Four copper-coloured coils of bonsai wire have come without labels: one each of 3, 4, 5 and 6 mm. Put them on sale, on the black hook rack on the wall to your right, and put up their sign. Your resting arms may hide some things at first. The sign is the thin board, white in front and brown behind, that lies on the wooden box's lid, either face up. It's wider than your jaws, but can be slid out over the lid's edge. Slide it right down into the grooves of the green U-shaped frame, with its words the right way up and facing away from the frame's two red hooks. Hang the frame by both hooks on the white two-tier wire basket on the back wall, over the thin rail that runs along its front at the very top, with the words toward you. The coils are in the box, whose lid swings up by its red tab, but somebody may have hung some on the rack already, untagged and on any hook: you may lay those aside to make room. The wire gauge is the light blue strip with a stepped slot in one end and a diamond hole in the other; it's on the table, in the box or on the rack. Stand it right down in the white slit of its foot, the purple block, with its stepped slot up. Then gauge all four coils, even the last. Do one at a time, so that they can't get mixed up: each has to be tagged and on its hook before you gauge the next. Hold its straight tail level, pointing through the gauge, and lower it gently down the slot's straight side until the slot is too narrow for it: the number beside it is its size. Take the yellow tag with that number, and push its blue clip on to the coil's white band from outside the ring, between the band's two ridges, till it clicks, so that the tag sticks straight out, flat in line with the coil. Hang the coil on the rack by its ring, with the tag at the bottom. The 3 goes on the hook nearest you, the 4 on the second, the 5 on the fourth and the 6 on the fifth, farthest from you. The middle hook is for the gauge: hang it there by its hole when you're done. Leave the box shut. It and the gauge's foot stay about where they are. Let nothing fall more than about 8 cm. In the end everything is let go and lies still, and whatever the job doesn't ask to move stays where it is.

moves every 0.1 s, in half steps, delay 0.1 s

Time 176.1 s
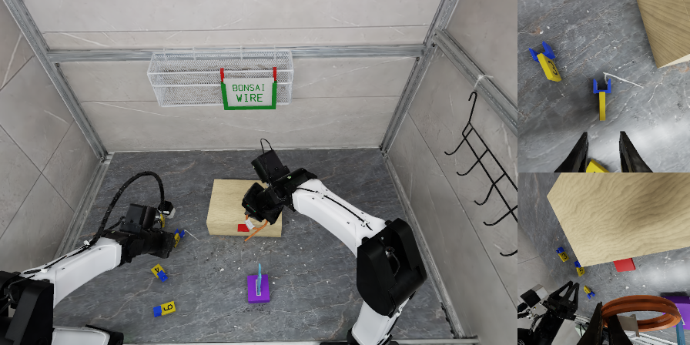C550 R492683363451584524575555462007 L431710357516587547596498470032

R482464516512496514494
R483466515510496513494
R484466513510496513494
R484466513510498513494
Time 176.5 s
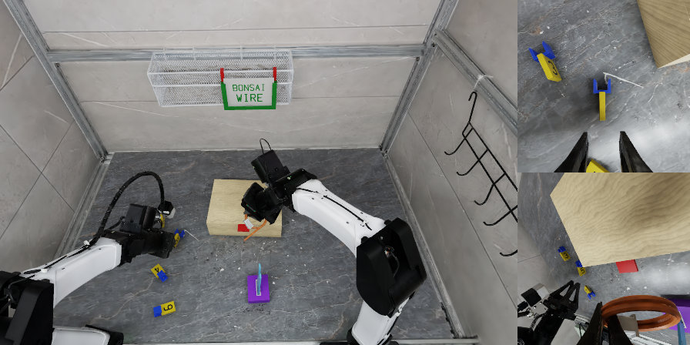C550 R491682364449583524574556464007 L431710357516587547596498470032

R487468513508498512494
R491472511508500509494
R495476506505500507494
R496478505505500504494
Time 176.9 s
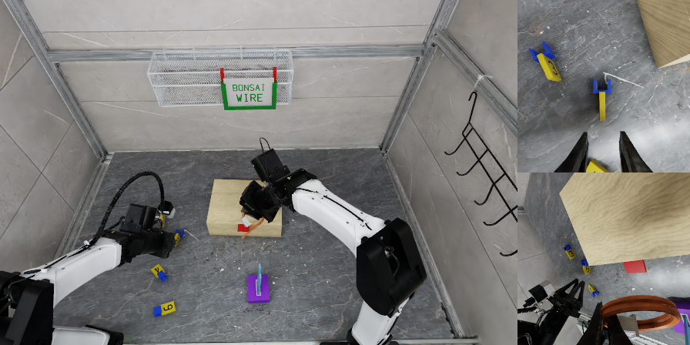C550 R489681365446580525573560466007 L431710357516587547596498470032

R500480503
R500482503
R500484503
R499486502
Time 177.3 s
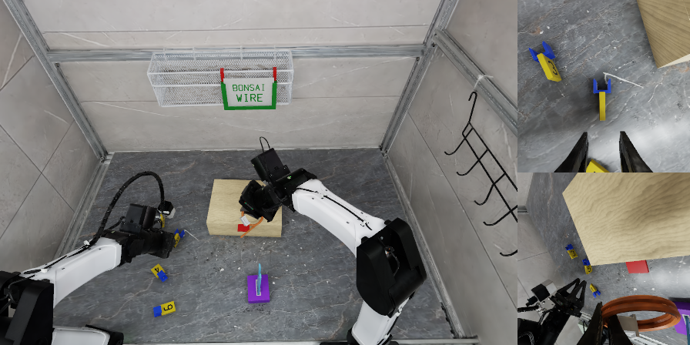C550 R489680365445580526572560467007 L431710357516587547596498470032

R500488500
R501494498
hold
R503502500
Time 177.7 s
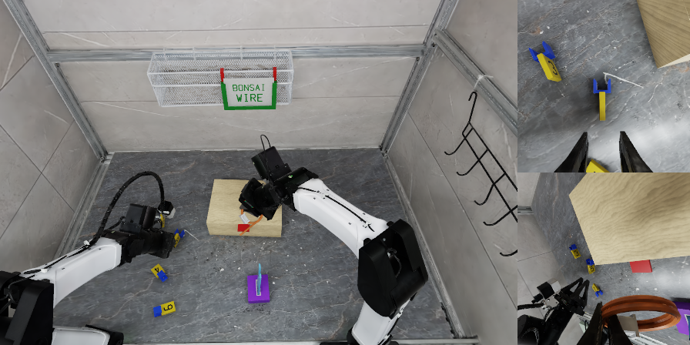C550 R489678365445579527572562468007 L431710357516587547596498470032

R503504500
R503504500
R501504498
R501504498
R501504498
hold
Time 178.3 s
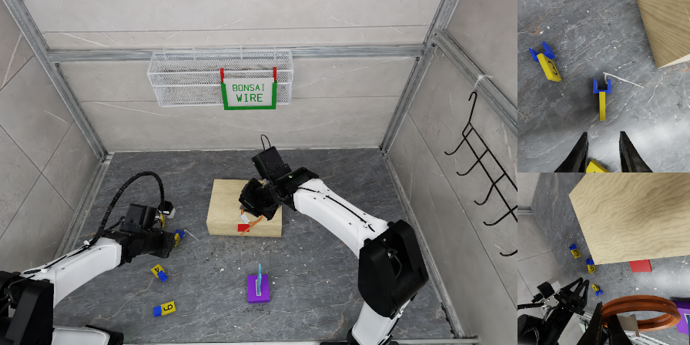C550 R489678365445579527572561467007 L431710357516587547596498470032

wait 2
L501518511502498501500
L504532521
L504532521
L505522527507498501500
L508510532511498499500
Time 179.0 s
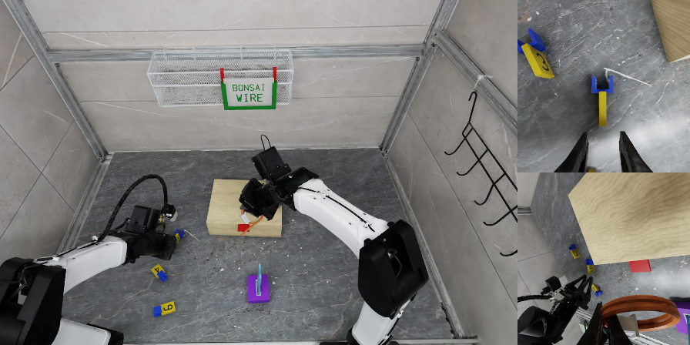C550 R489678365445579527572561467007 L431716357515589544596498471032

L508504529511498499500
L509506525508498499500
L508506522507498498500
L508508522507498498500
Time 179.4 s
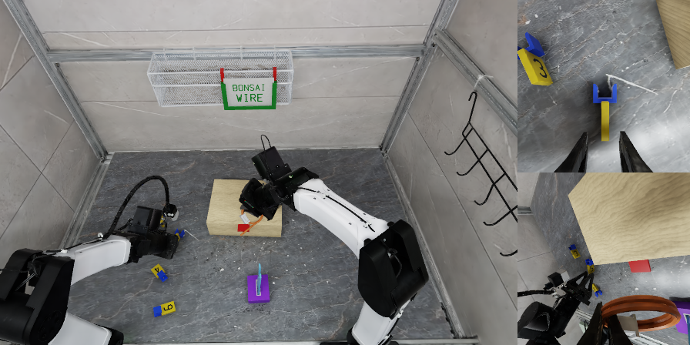C550 R489678365445579527572561467007 L431718360514588546596499472032

L508508522506498499500
L508502519507500498500
L507502521507500498500
L508502522507500498500
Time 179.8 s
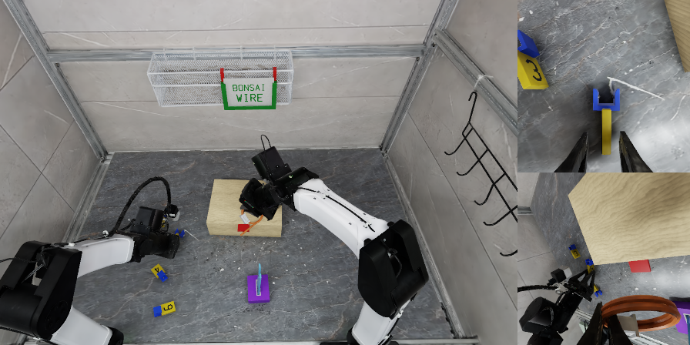C550 R489678365445579527572561467007 L431721361514588546596499472032

L511504519506500499500
L509500517
L508492516507500498500
L506488515507500498500
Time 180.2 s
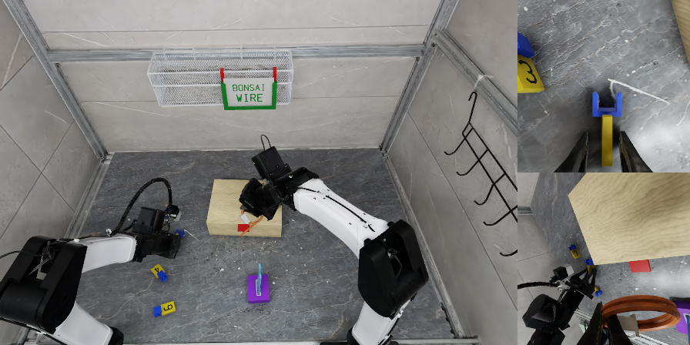C550 R489678365445579527572561467007 L431723362514588545596499472032

L506488515507500498500
L507490513507500498500
L506490512506500499500
L505492509
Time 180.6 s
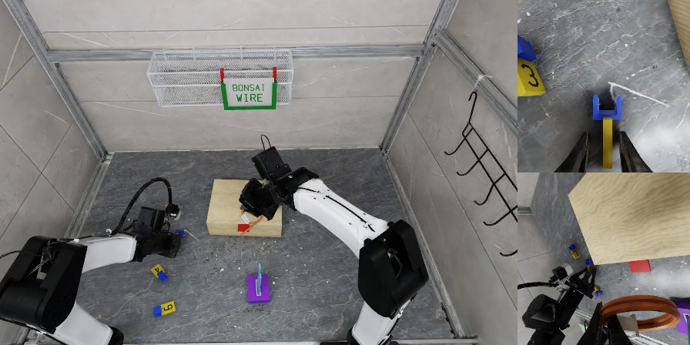C550 R489678365445579527572561467007 L432722363514587547596499472032

L505494507
L503494505
L501494506
L501496506
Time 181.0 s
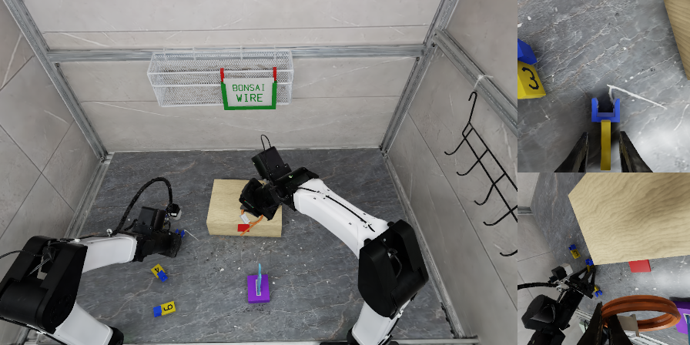C550 R489678365445579527572561467007 L432722363514587547596499472032

L502496504
hold
hold
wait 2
L500500500500500500468
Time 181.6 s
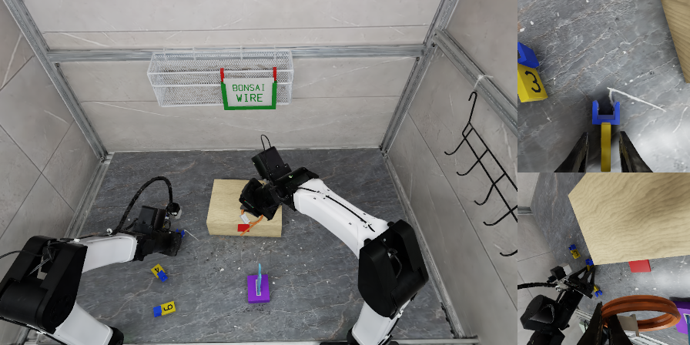C550 R489678365445579527572561467007 L432721364514587548596500472032

L500500500500500500468
L500500500500500500486
L500500500500500500493
L500500500500500500493
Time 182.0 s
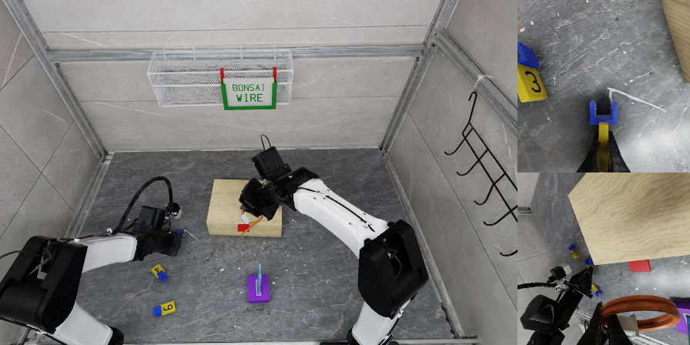C550 R489678365445579527572561467007 L432721364514587548596500472007

L500500500500500500493
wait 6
L498466499
L498430499
L500398497
L498382493
L496428482
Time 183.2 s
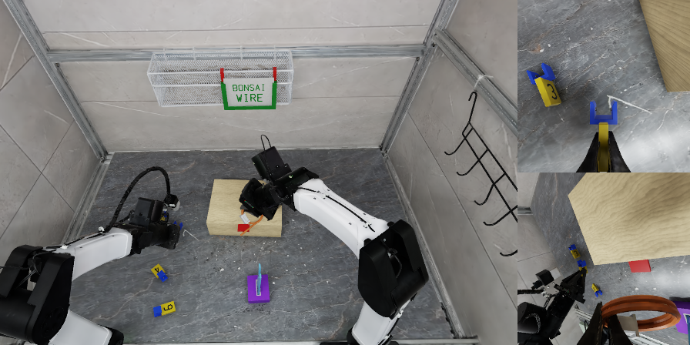C550 R489678365445579527572561467007 L433706367515584552596500472007

L492478471488500503493
L490514467485500503493
L493516474488500503493
L495510481492500501493
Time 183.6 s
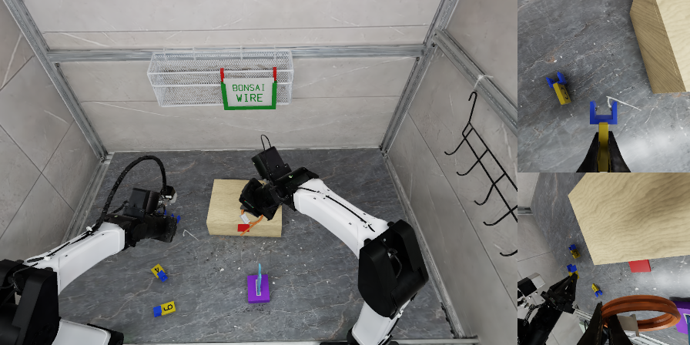C550 R489678365445579527572561467007 L433703365515585550596500472007

L496506486
L496504489
L498502493
hold
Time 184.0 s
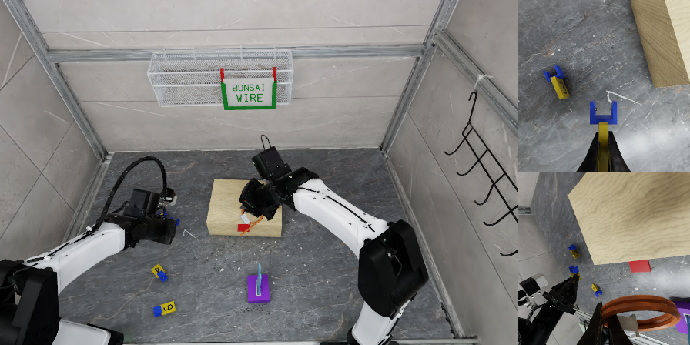C550 R489678365445579527572561467007 L432704364514587547596500472007

hold
hold
hold
hold
hold
